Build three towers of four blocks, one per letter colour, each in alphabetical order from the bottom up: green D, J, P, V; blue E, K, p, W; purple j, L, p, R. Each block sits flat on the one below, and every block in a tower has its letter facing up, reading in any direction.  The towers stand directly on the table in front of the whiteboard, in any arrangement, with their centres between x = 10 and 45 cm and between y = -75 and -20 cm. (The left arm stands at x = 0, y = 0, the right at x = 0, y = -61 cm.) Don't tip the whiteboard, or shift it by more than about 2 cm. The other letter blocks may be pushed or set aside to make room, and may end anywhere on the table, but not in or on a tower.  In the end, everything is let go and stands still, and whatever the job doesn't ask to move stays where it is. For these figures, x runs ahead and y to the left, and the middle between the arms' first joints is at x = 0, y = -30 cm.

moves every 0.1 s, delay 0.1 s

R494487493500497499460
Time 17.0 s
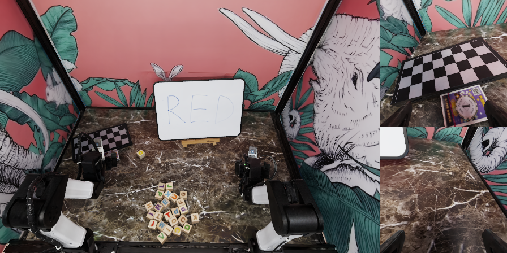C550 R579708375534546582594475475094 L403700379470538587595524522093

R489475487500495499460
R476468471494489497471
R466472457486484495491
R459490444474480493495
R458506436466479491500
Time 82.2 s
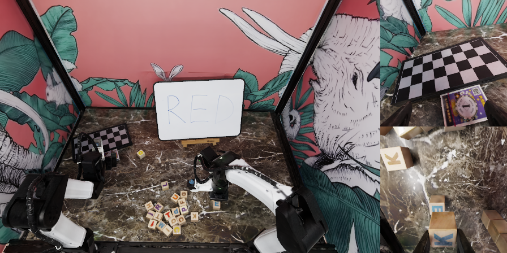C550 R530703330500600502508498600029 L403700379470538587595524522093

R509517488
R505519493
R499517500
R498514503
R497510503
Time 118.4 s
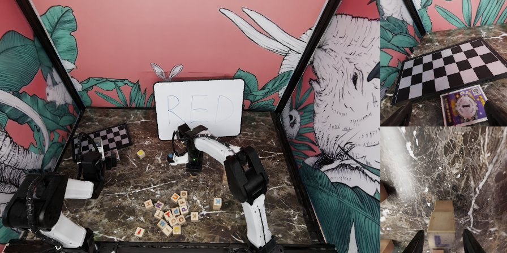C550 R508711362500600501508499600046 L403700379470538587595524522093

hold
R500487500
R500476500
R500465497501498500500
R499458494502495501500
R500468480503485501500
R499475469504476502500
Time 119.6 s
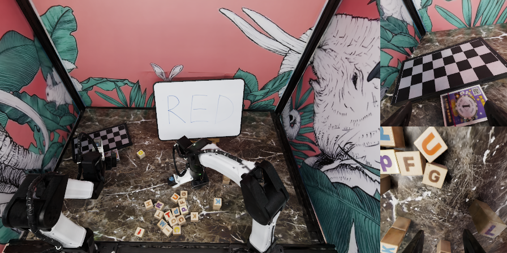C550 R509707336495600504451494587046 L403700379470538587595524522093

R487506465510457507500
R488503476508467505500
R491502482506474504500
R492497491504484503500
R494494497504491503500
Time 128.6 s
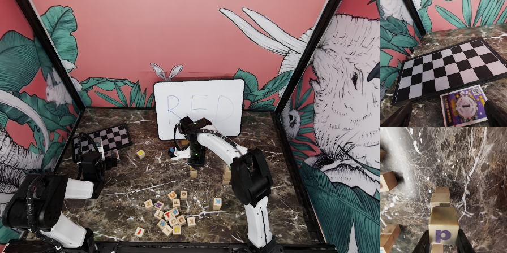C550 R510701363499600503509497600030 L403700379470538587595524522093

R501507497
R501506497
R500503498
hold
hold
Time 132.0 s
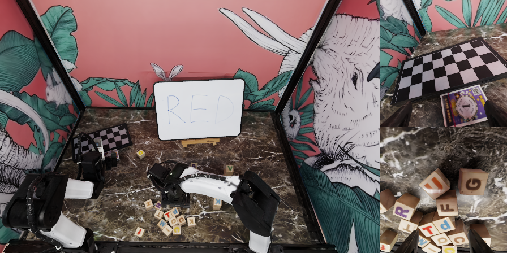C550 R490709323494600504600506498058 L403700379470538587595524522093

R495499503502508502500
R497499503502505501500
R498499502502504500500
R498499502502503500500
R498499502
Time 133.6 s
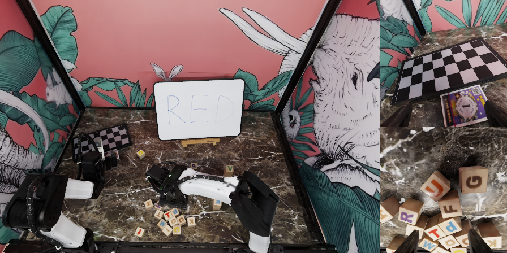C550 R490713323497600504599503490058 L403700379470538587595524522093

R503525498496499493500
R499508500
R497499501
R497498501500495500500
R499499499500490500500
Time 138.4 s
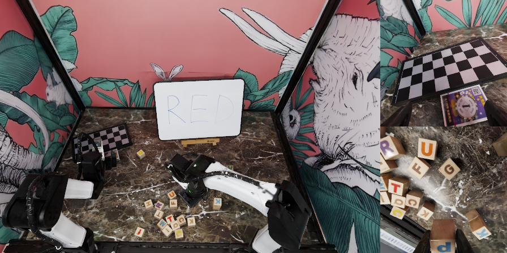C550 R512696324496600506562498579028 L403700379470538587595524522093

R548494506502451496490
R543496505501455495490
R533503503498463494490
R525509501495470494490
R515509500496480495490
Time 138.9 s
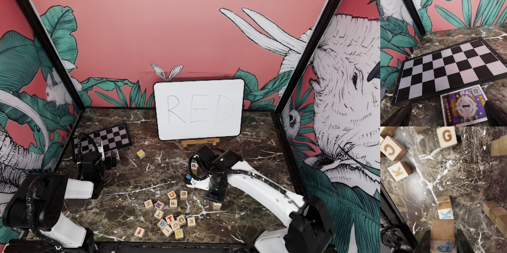C550 R527694327497600506519495598028 L403700379470538587595524522093

R508507499496488496490
R503505499497494497490
R503505499497497497490
R502504500498499498490
R502504500
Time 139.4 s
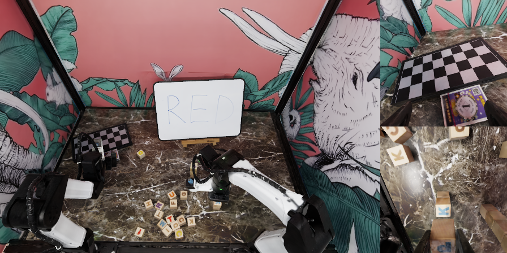C550 R528695327498600504508497600028 L403700379470538587595524522093

R502503500
R502502500
R502501500
hold
hold
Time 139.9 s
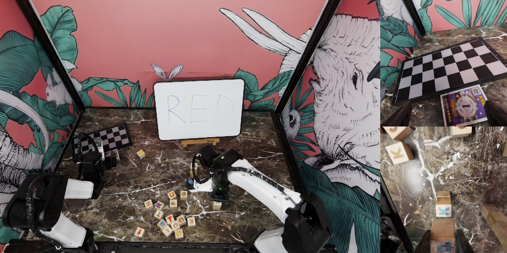C550 R529696327499600503508498600028 L403700379470538587595524522093

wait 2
R502508500
R504515500
R503519501
R499518504
R496513507503499502490
R495511507503499502490
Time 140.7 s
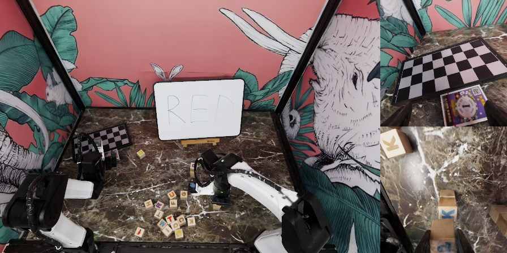C550 R531702325501600500509500600028 L403700379470538587595524522093

R495506506503499502490
R496503505
R496501505
R496500504
R497500503
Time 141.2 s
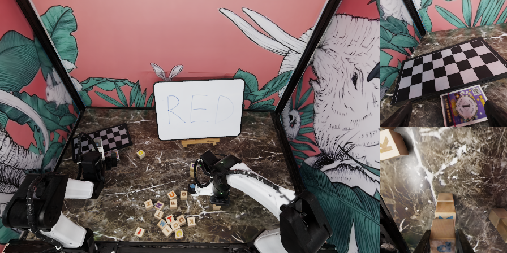C550 R531703326501600501508499600028 L403700379470538587595524522093

R497500503
R497500503
R498500502
hold
hold
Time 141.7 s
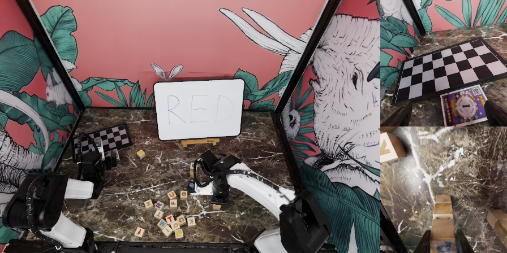C550 R530703327500600503508497600028 L403700379470538587595524522093

hold
hold
R500500499499500500515
R500500499499500500515
R500500499499500500514
hold
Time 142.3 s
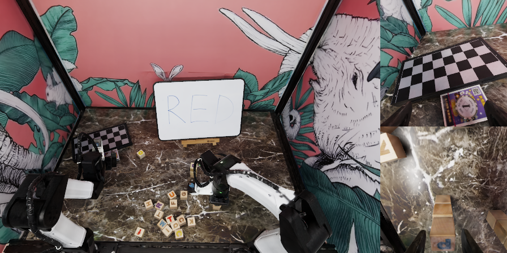C550 R530704327500600502508498600042 L403700379470538587595524522093

hold
hold
R500484499501500501500
R500468499503500502500
R494466500501497501500
R487469501499494500500
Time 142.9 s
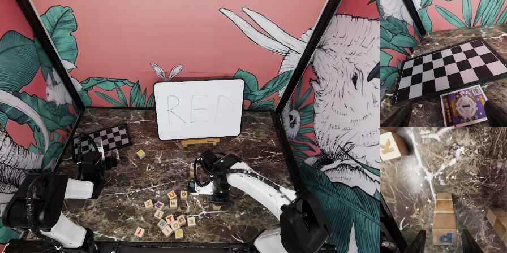C550 R530698327499600503508497600042 L403700379470538587595524522093

R472489499498485498500
R458506497497476497500
R445516497499468499500
R436516501502465502500
R429514506505462507500
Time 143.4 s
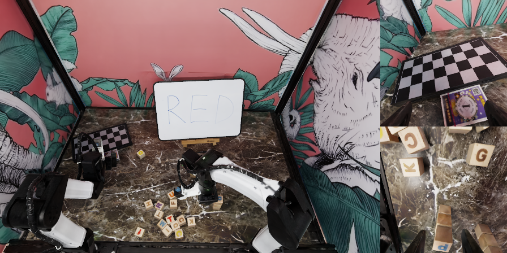C550 R514701325503600498477503597042 L403700379470538587595524522093

R425514508506461509500
R425514508506460509500
R424515507506459509500
R429512505506461508500
R435509504505464507500
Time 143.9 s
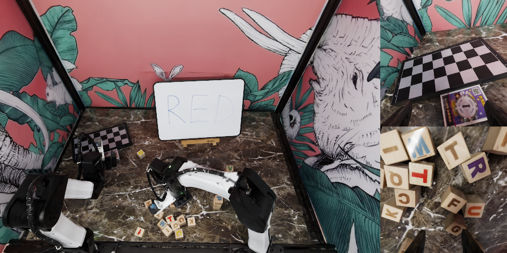C550 R487709325497600502433496574042 L403700379470538587595524522093

R449502504505472506500
R460497504504478506500
R477495503503486504500
R486495502502492503500
R492497501501496502500
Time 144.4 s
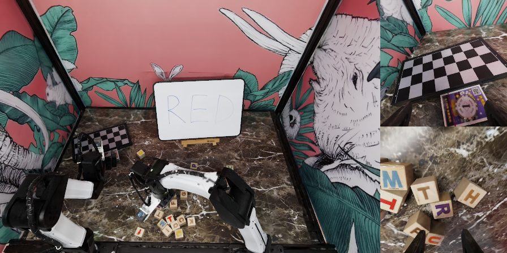C550 R474710326491599504416490554042 L403700379470538587595524522093

R493498500
R493498500
R493499500
R494499500
R496499500
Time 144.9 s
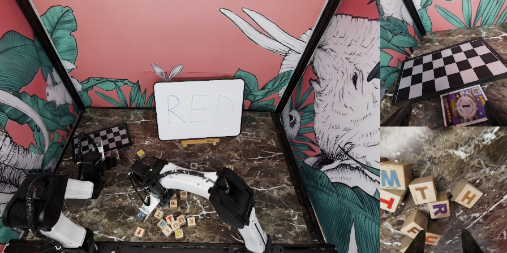C550 R472709326490599504416489552042 L403700379470538587595524522093

R498499500
hold
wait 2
R500510497498500497500
R501521495497500495500
R503526495496500493500
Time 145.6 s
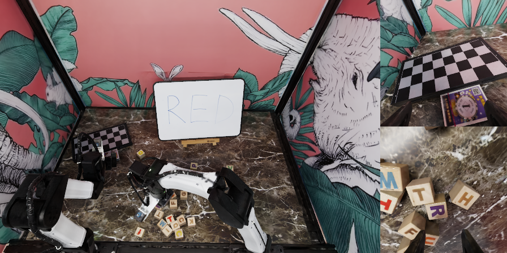C550 R471711326491599504415490552042 L403700379470538587595524522093

R506526495496500493500
R505518497497501495500
R502512498498501497500
R501507499
R501504499
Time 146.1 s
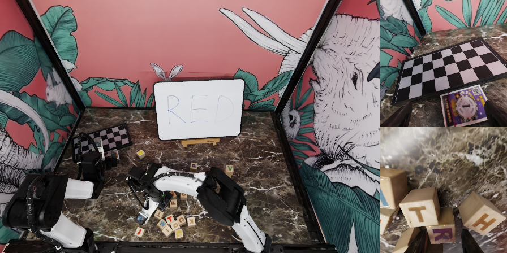C550 R473719325498600501415498552042 L403700379470538587595524522093

hold
hold
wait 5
R501500499500500499460
R501500499500500499460
R501500500500500499471
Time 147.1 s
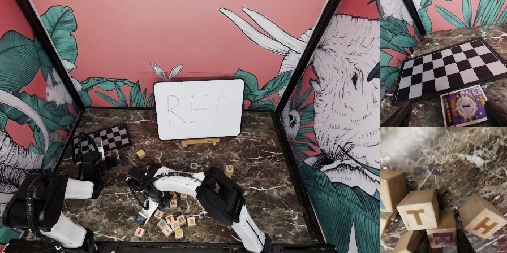C550 R473719324497600500415498552030 L403700379470538587595524522093

R501500500500500499471
R501500500500500499471
R501480500501500501490
R500461500502500503490
R502445502502502503490
R504433504502504504490
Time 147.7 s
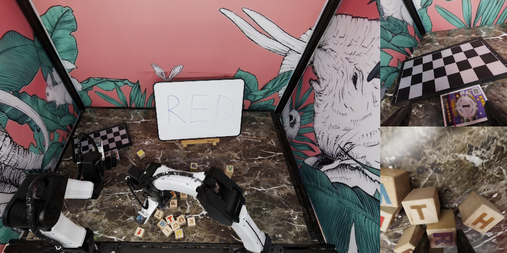C550 R472715325498600500415498552030 L403701379470538587595524522093

R517439514502513504490
R530452522501521502490
R545466533500531500490
R551472542499538500490
R552472544500541501490
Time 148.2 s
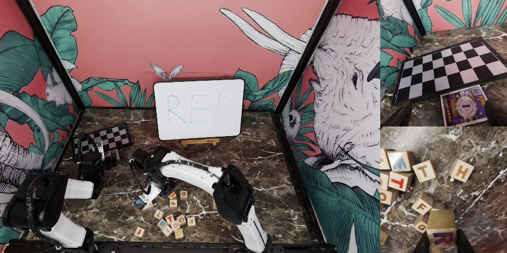C550 R480699335496600502431496572030 L403700379470538587595524522093

R552471543500542501490
R550475541500543500490
R548479541499543499490
R543480538499540499490
R540483535499536499490
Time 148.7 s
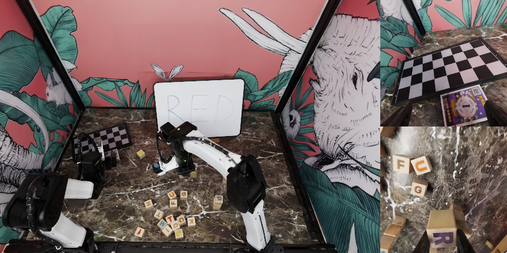C550 R500692354498600502479497598030 L403700379470538587595524522093

R530489525499528499490
R523493516498521499490
R514496507499512499490
R507496504500507500490
R504498501500503500490
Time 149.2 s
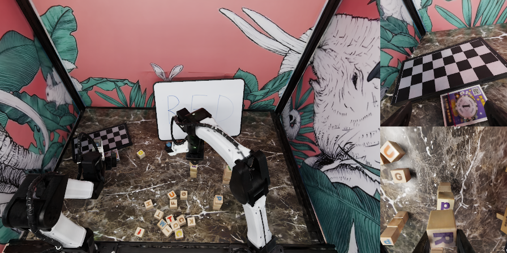C550 R508689361500600501505499600030 L403700379470538587595524522093

R503498502
R503498502
R502498503
R502498503
R502498503
R501499502
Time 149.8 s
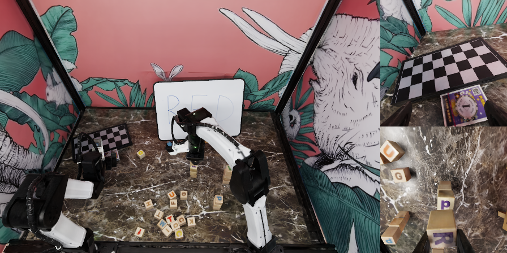C550 R509689362500600501506499600030 L403700379470538587595524522093

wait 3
R500506501
R501514501
R501519501
R502521500
R500515502
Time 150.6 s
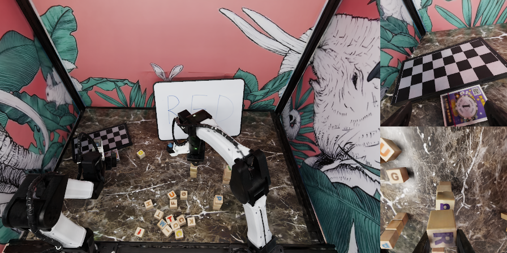C550 R510694362501600500507500600030 L403700379470538587595524522093

R499511502
R500507501
R501504500
R501502499
hold
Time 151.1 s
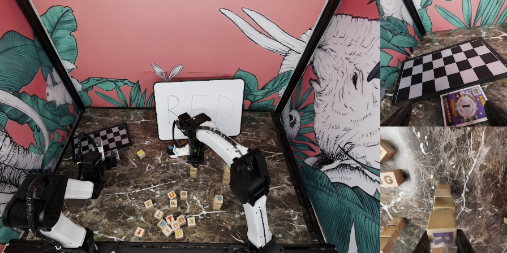C550 R509696363500600501507499600029 L403700379470538587595524522093

R501501499
R502501498
R501500498
R501498499
R501498499
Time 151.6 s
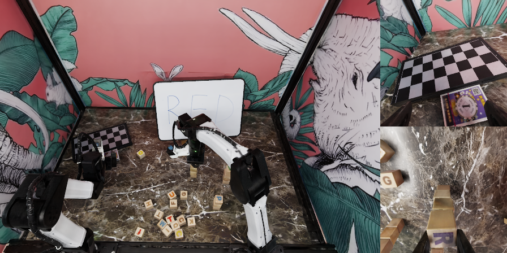C550 R509697362500600502507498600029 L403700379470538587595524522093

R501498499
R501498499
R501499499
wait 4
R500499500500500500521
R500499500500500500521
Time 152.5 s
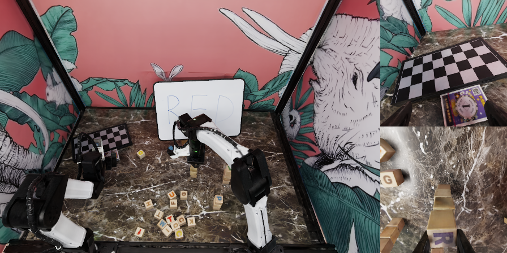C550 R509697362500600502507498600039 L403700379470538587595524522093

R500499500500500500519
hold
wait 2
R500495500498500499500
R500491499496500497500
R496474495499499499500
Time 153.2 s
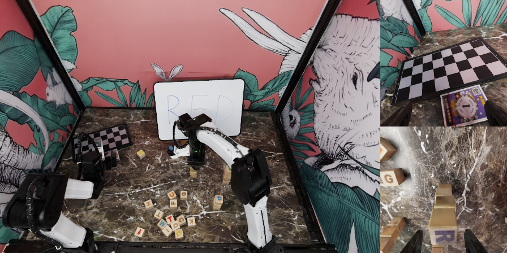C550 R510694362500600501507499600049 L403700379470538587595524522093

R493464490501497501500
R484481472500491500500
R475494458500486500500
R464508444501480501500
R459519440501478501500
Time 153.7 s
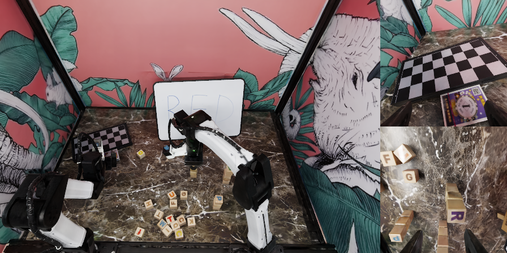C550 R502687348499600502491498600049 L403700379470538587595524522093

R456526443503478503500
R453528447505478505500
R452529448506479507500
R451528449506479509500
R452536448504480507500
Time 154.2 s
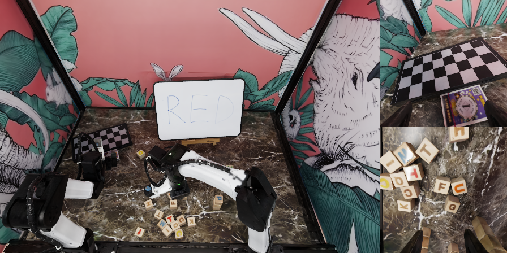C550 R489697324497600502462497592049 L403700379470538587595524522093

R453544447503480505500
R456542452502482504500
R460541456501484502500
R468526469501489504500
R474511478502492505500
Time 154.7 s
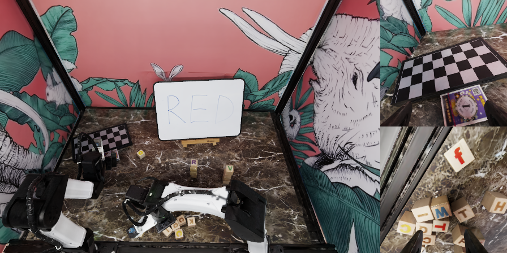C550 R473708302490599503438492578049 L403700379470538587595524522093

R482505488502496505500
R488505494501498503500
R492505498
R494505499
R494505499
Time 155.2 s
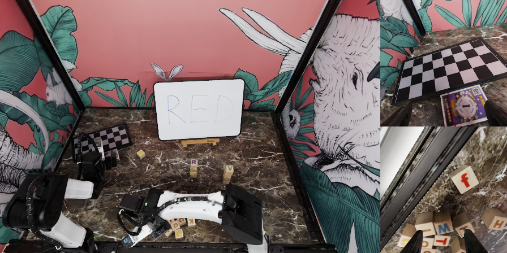C550 R471708300488599503437490577049 L403700379470538587595524522093

R494505499
R495505499
R497506498
R498505499
R500505500
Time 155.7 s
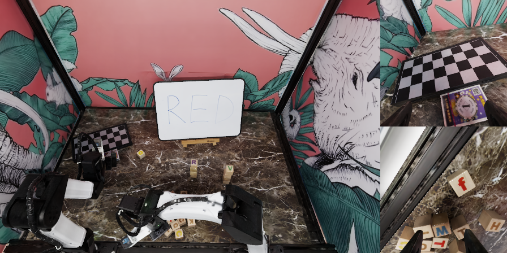C550 R470708300486599503436488576049 L403700379470538587595524522093

R501504501
R501502501
hold
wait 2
R500509499500501497500
R500519497499501494500
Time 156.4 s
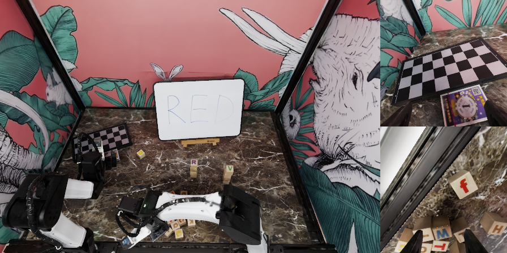C550 R470710300489599503436490576049 L403700379470538587595524522093

R502523499499502493500
R502520500499502494500
R501512503499502497500
R501509504500501497500
R504504508500499498500
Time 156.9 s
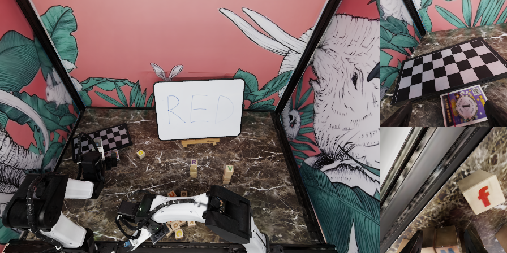C550 R472719299497600502436497577049 L403700379470538587595524522093

R508500510500496499500
R509498513500495499500
R512500514500493499500
R510499510500493499500
R508499505500493499500
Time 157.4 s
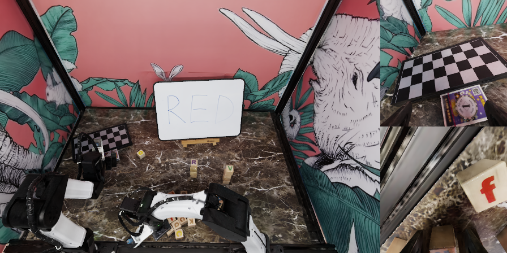C550 R474720303498600501433498574049 L403700379470538587595524522093

R504496503500494500500
R504496502500496500500
R504496502
R504496502
R504496502
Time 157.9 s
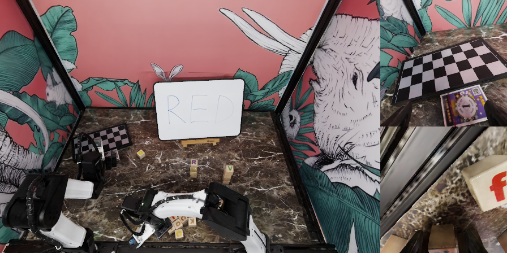C550 R474720303498600501430498571049 L403700379470538587595524522093

R503496501
R502496500
R501496500
R501497500
R501498500
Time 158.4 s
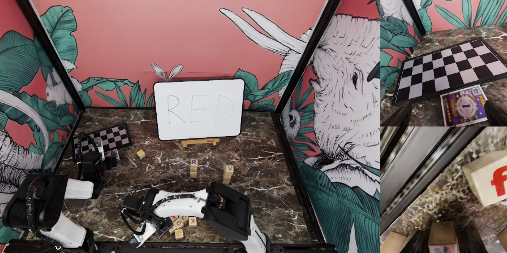C550 R475719304498600501429498571049 L403700379470538587595524522093

hold
hold
hold
hold
hold
R499500500500500500460
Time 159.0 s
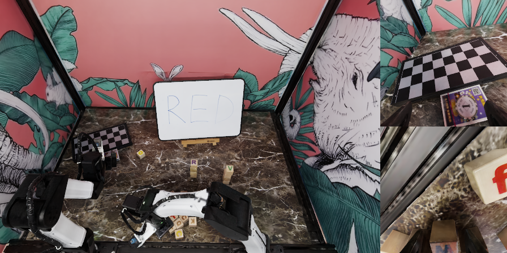C550 R475719303499600501429498571049 L403700379470538587595524522093

R499500500500500500460
R499500500500500500470
R499500500500500500471
R499500500500500500471
hold
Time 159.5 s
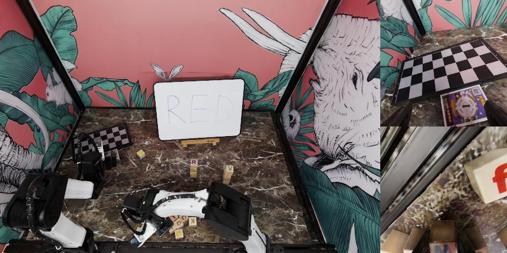C550 R475719303499600501429499571030 L403700379470538587595524522093

R499488500
R500475500
R502457501500502501490
R503443503501503503490
R520448509501510503490
R537461514500517501490
